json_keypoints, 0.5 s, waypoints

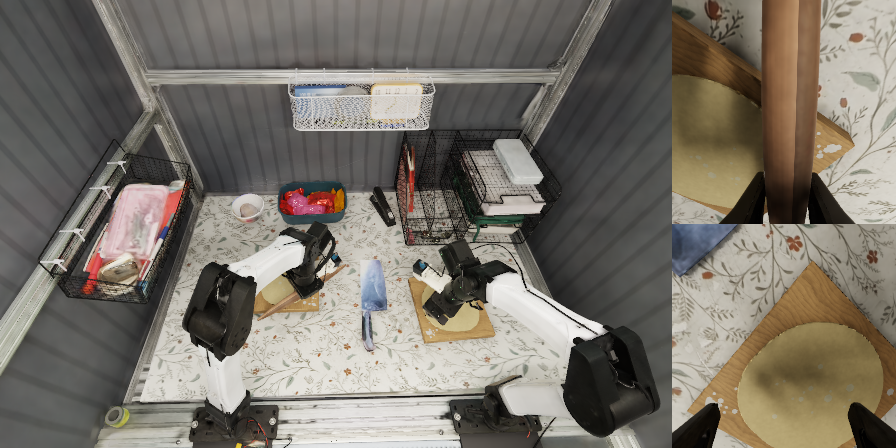R 261 -220 84, 27 9 -96, 70 -70 13, 88. L 313 151 61, 6 7 -100, -82 -57 -9, 27. Camera -117 65 882, 63 -1 -77, -2 -100 -1
{"right": {"points": [229.5, -230.5, 199.0, 223.7, -182.2, 76.7, 299.2, -257.9, 90.8]}, "left": {"points": [305.7, 142.5, 180.1, 293.6, 138.1, 58.4, 332.3, 164.8, 62.8]}}

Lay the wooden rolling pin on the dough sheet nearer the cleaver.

{"right": {"points": [229.5, -230.5, 199.0, 223.8, -182.2, 76.8, 299.3, -257.8, 90.8]}, "left": {"points": [308.5, 193.1, 185.1, 311.4, 193.4, 63.8, 346.5, 198.5, 70.0]}}
